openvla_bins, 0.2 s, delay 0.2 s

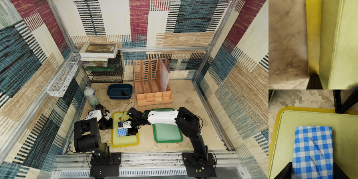R -56 308 847, -57 63 52, -17 -72 67, 59. L -183 302 897, 31 60 74, 95 -27 -18, 0. Camera 882, -3 -66 -75

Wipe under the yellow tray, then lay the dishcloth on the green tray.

127 112 142 128 127 128 51 128 128 128 128 128 128 0
